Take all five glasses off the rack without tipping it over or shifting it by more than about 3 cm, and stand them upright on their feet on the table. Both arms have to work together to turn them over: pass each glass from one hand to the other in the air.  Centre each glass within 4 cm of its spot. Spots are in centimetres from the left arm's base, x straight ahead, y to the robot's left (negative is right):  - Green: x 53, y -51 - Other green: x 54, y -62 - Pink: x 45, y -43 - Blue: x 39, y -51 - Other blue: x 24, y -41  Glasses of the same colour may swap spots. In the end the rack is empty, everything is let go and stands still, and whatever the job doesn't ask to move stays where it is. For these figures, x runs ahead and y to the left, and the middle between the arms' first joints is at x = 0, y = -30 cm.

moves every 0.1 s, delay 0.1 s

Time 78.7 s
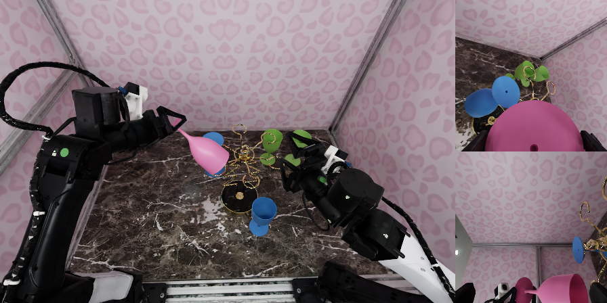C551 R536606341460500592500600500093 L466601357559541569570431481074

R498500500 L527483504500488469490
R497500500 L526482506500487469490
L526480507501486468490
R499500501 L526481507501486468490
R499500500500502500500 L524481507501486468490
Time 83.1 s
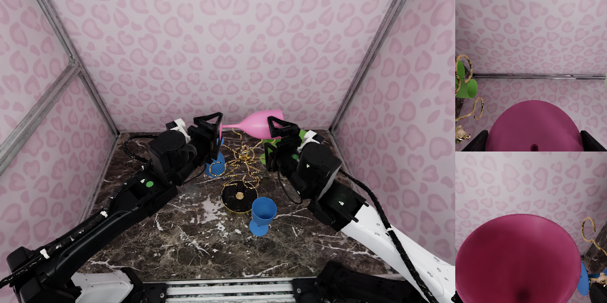C551 R528610360466503594502600498093 L495607363552504586503400503074

R492494513502497503500
R495495507501497503500
R498495504501498503500
R499495501501498502500
R499496501
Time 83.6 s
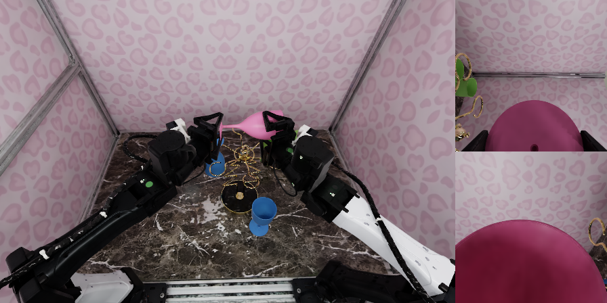C551 R525610364464502593502600498094 L495607362552504585503400502074

R499496501
R500497501
R500497501
R499498500
R499498500500500502472
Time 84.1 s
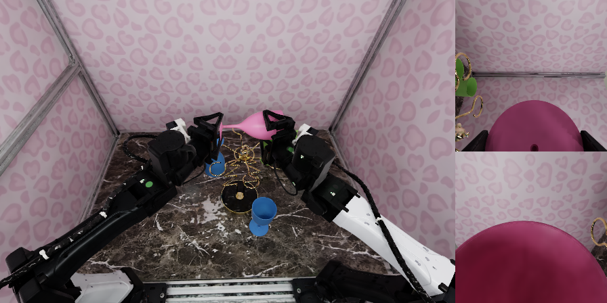C551 R525609364463501593501600499094 L495607362553504585503400502074

R500499500500500501472
R500501500500500501485
R500502500499500500488
R500502500499500500488
R500502500499500500488
L500500501500500500520
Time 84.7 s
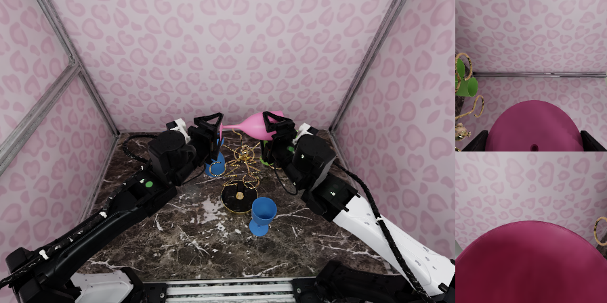C551 R525608364463501593500600499078 L495607362553504585503400503074

L500500501500500500520
L500501501500500500515
L500502501
L500503501
L500503501
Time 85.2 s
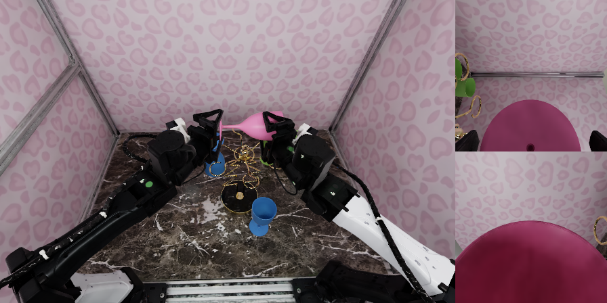C551 R525609364463501593499600499078 L495607362553503585503400502093

R514501497500499499490 L490503490
R529502495501497498490 L480503480
R539504486501493496490 L478507480502503506500
R538508474502488495490 L482510486503505510500
R528511469501484493490 L490517496504507515500
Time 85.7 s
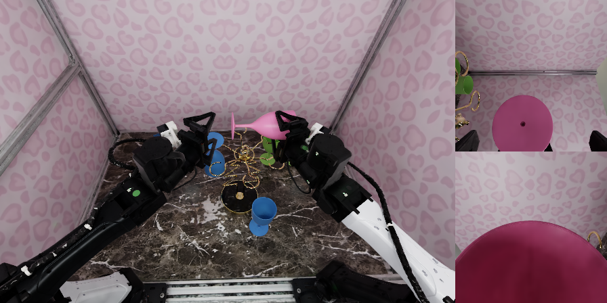C551 R534609365464501593499600498078 L490604357553500585501400499093

R521518469501481490490 L499527503504509520500
R519523471500479488490 L503530505505511523500
R510524477499481490490 L505525504505510520500
R508525475500479489490 L505524504506511521500
R509525474501477488490 L506527506507513523500
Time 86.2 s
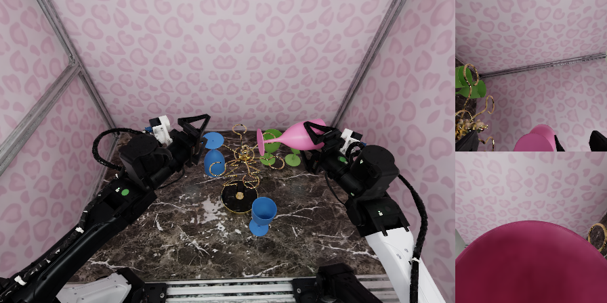C551 R552611356454501589507600502078 L485605357559501581516402490093

R507522479501482490490 L506526506504510519500
R507524478503480489490 L506524506505511520500
R506527476504476487490 L506521505507512521500
R509526481504481489490 L505517504506510518500
R507530484505481487490 L503514506508510519500
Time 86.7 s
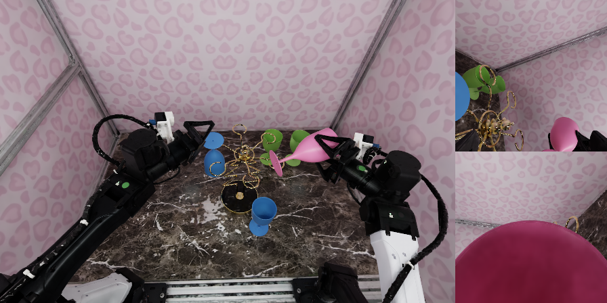C551 R562617350440506580519598507078 L486612360567509573536409478093

R504536486506478486490 L503512505509512520500
R510541492507481484490 L501512507511514522500
R509542496508483484490 L501515508511514524500
R503542502511483483490 L502518506511515525500
R500540506515485482490 L502519505511516525500
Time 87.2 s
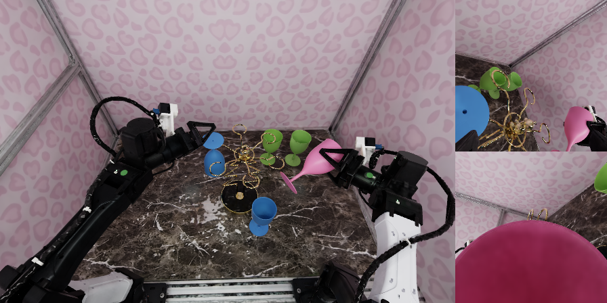C551 R568628350430513570533593516078 L485614363572515567550421465093

R497526502515488486490 L502517502508512519500
R495527506515490486490 L501517502507512518500
R493533511515491486490 L501517502507512519500
R493533512512492489490 L500514504506510517500
R493537517512493487490 L499516504507511518500
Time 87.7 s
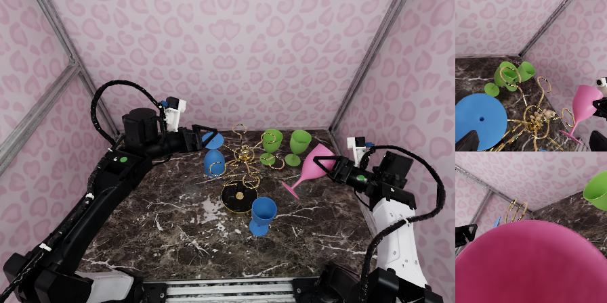C551 R569641355424516563548580537078 L485618366577526559561441447093

R494536520515494484490 L499519504507512519500
R495531517513496486490 L499517504505510516500
R494535519514496485490 L499519504506511518500
R493536521516495483490 L498520503507512520500
R494530516512496486490 L498517503505510516500
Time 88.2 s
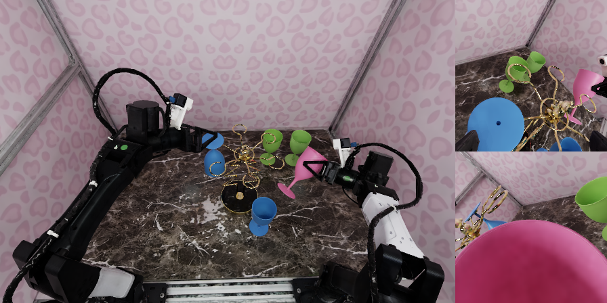C551 R567652362422519560556564552078 L485620368577535553564459435093

R492532517512495485490 L497519503505510518500
R490533517515495483490 L497521503506511520500
R485538520516492481490 L496521505508513522500
R483541521517492480490 L495524506508513524500
R482539520517491479490 L494525505507512523500
